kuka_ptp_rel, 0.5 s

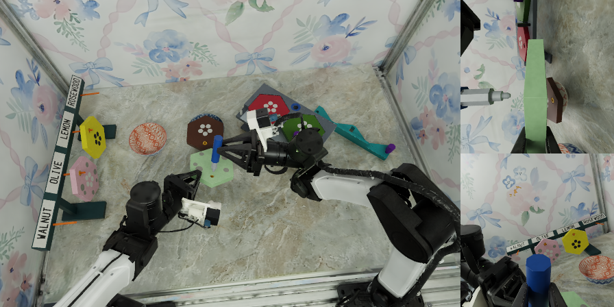R joints 32 108 53 68 -49 29, 334 51 253, 15 98 14, 94 -10 -32, 19. L joints -24 65 25 18 12 95, 307 123 165, 73 -58 -37, -29 23 -93, 15. Camera 3 52 853, 47 -2 -88, -9 -100 -2

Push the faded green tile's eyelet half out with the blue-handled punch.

R: PTP_REL {A1 0.71, A2 1.66, A3 -1.92, A4 4.41, A5 0.72, A6 0.30}
R: GRIP(0.0)
L: GRIP(0.0)
